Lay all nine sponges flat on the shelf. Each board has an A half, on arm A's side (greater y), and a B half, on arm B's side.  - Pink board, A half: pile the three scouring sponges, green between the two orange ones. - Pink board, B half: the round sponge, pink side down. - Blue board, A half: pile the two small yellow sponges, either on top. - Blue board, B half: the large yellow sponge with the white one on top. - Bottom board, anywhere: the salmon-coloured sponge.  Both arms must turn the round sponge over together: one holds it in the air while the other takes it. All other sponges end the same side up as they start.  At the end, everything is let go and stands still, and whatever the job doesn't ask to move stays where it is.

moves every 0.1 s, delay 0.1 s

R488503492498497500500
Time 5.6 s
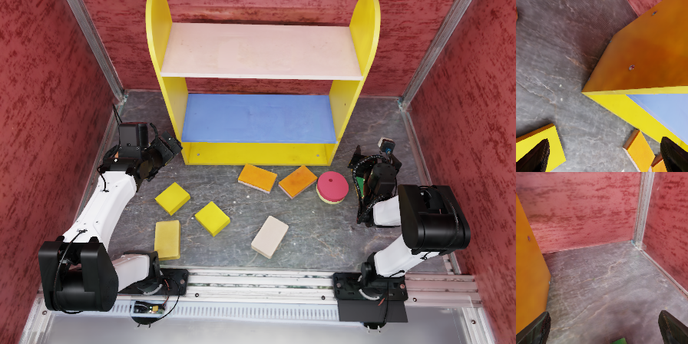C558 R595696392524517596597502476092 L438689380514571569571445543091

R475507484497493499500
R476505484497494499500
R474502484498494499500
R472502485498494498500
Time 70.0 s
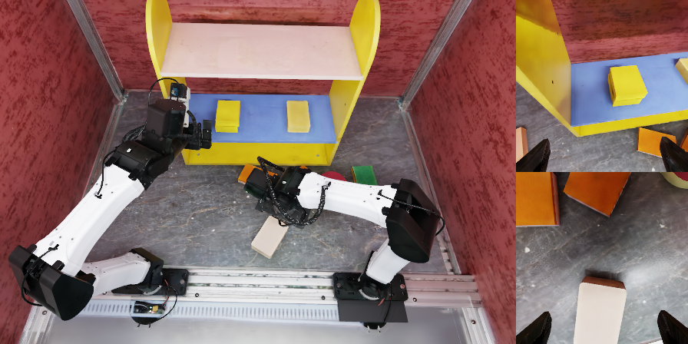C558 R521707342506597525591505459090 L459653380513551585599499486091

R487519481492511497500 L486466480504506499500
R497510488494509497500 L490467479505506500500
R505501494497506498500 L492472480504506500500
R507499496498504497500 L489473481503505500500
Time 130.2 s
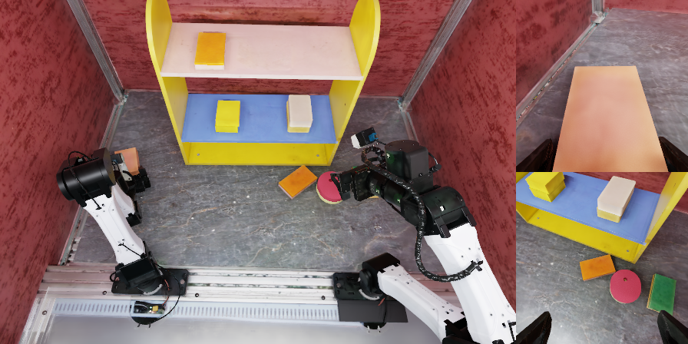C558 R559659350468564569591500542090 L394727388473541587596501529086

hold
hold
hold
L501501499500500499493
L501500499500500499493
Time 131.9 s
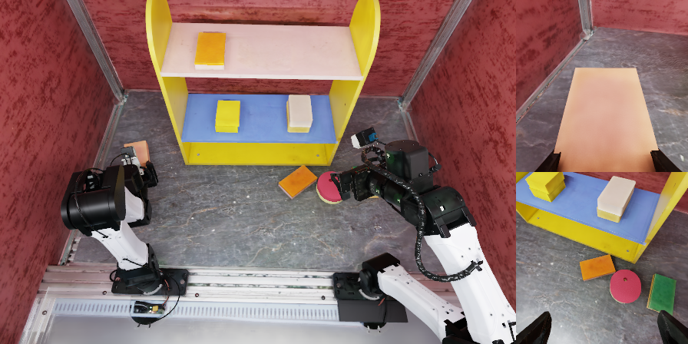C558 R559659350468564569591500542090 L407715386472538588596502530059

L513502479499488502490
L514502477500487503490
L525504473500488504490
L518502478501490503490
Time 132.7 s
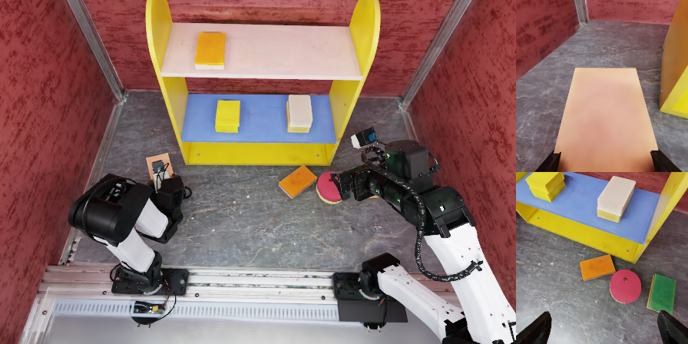C558 R559659350468564569591500542090 L430717374464537586593507536059

L512503478505492504490
L514501479507494504490
L522503478507497504490
L526500486508500503490
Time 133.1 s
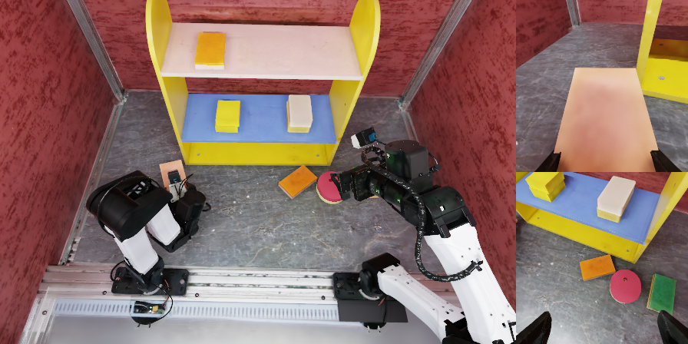C558 R559659350468564569591500542090 L441719369465533588594508534059

L526496494509501502490
L529493502509502501490
L531492509508503500490
L532491514507504500490
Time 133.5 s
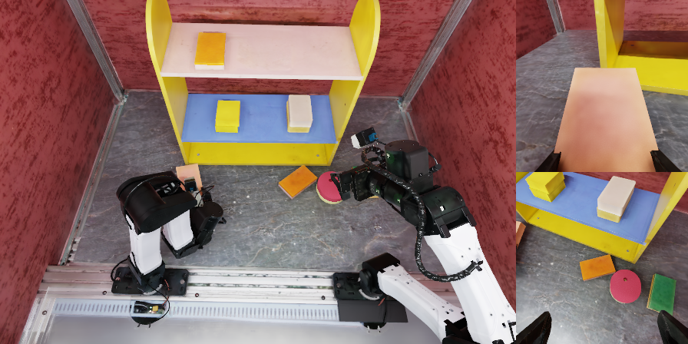C558 R559659350468564569591500542090 L453719367472526592596506528059

L533493517506506501490
L524496512504505503490
L524497516502506503490
L526497521502508503490
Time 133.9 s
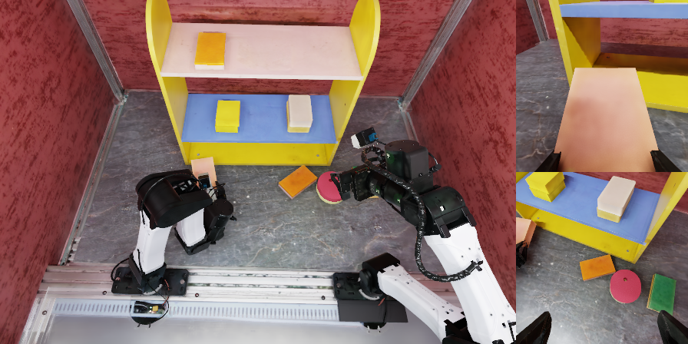C558 R559659350468564569591500542090 L463717372478520595597501522059

L532497528502511503490
L525501522500510504490
L521503525499510504490
L521505530498511504490
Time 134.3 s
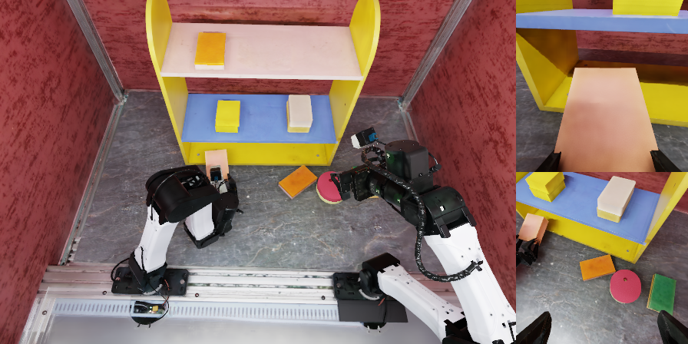C558 R559659350468564569591500542090 L473715379487517598599498514059

L523508536498512504490
L518511536498511504490
L513514531497509504490
L508514526497507504490
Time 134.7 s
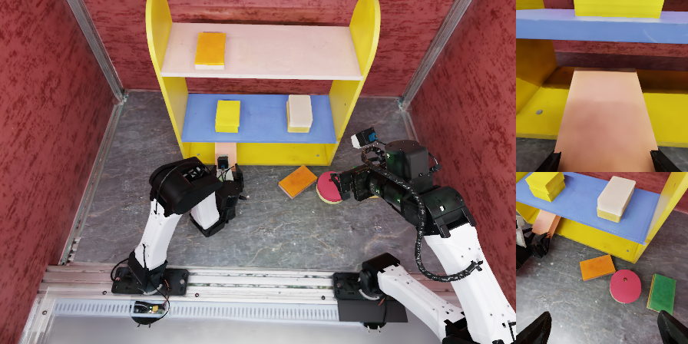C558 R559659350468564569591500542090 L478716391495517598600498506058

L506512521497506504490
L505511517497505504490
L503512513497504505490
L502513510497503505490
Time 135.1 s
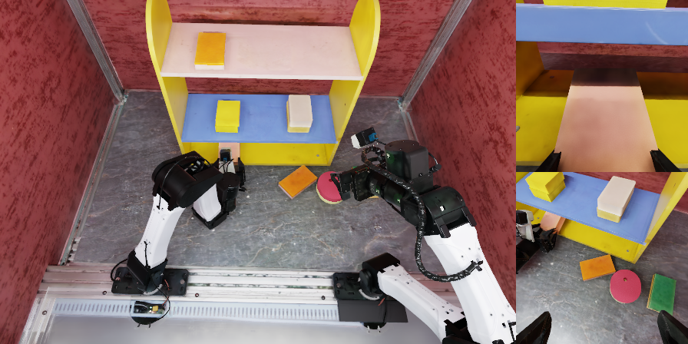C558 R559659350468564569591500542090 L480717397498517599600497502058

L500514508497502505490
L499514508497501504490
L499513509497501504490
L499512509498501504490
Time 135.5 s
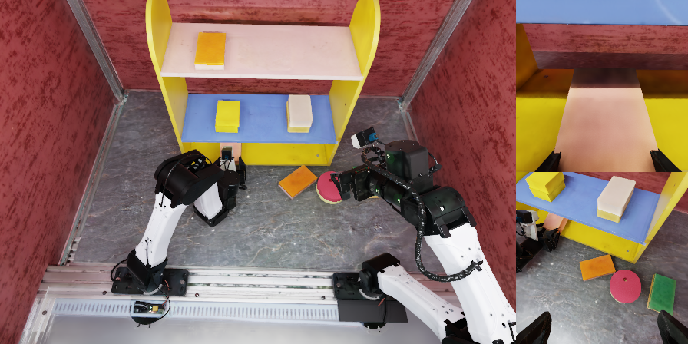C558 R559659350468564569591500542090 L481720400500518598600498500058

L498511507498501504490
L498510504498501504490
L498507503498500503490
L499505502499500503490
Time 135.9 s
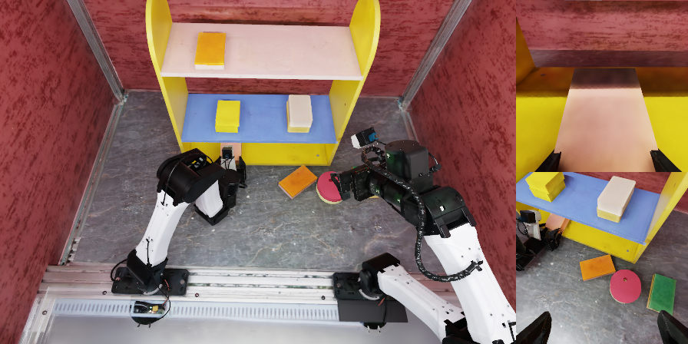C558 R559659350468564569591500542090 L481722401500519598600499500058

L498505502499500503490
L498505502498500503490
L498505502498500503490
L499503501
